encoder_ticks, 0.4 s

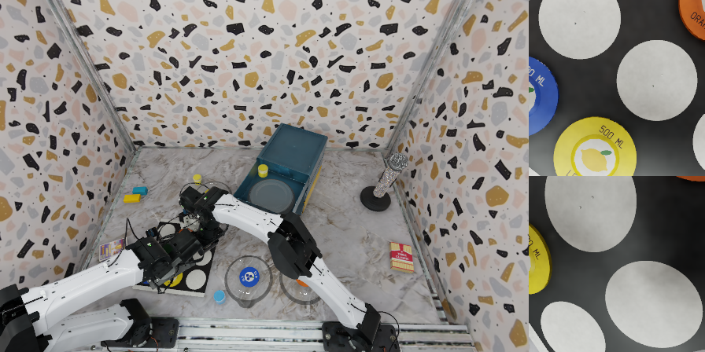R joints 58 142 130 -69 -22 9, 220 164 57, -24 30 -92, 73 -58 -38, 0. L joints -43 60 35 -58 -25 -77, 166 243 72, 36 22 -90, 57 -82 3, 85. Camera -139 -43 866, 64 1 -77, 2 -100 0
2712,3669,3524,1258,1803,2151,0,1554,2728,2444,1390,1768,1173,85

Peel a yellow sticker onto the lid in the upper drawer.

2711,3675,3552,1292,1808,2127,0,1551,2716,2429,1364,1757,1157,86
